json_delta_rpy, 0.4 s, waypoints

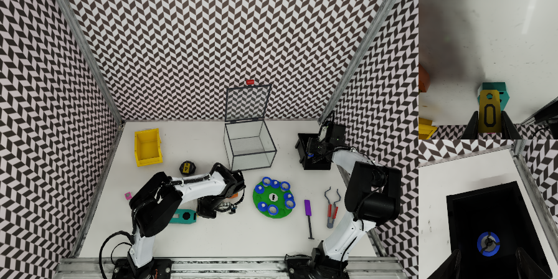R 476 -420 109, 68 -16 -72, -23 -97 0, 59. L 196 106 63, 1 39 -92, -100 5 1, 25. Camera -117 62 886, 63 1 -77, 0 -100 -1

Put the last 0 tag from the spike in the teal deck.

{"right": {"rotation": {"roll": -0.1, "pitch": -0.1, "yaw": 0.0}}, "left": {"position": {"x": -5.8, "y": 9.3, "z": 4.3}, "rotation": {"roll": 2.9, "pitch": 0.1, "yaw": 0.0}, "grip": 0.23}}
